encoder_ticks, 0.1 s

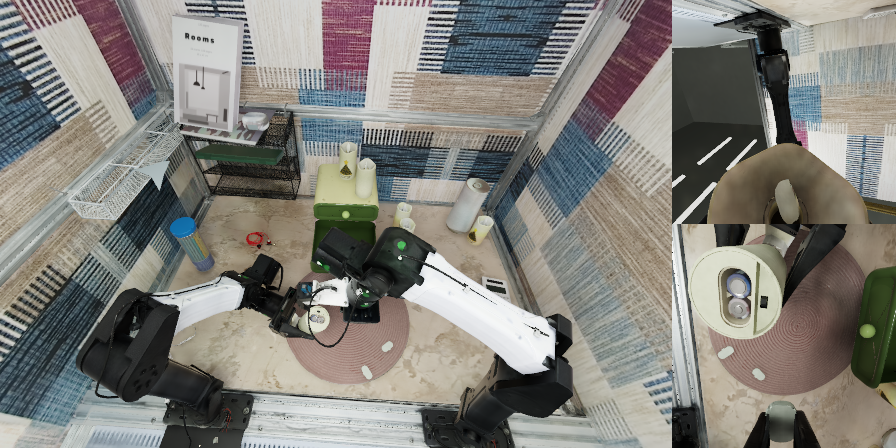R joints 63 96 111 -90 8 -31, 169 -16 265, 21 16 -96, 97 5 22, 16. L joints -21 83 39 -28 85 -98, 161 65 164, -33 -94 -7, 93 -34 13, 52. Camera -99 6 817, 66 3 -75, 7 -100 1
2769,3143,3310,1027,2134,1701,16,1805,2994,2489,1729,3013,927,52

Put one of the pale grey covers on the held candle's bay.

2854,3189,3390,1047,2161,1840,0,1805,2994,2489,1729,3013,927,11
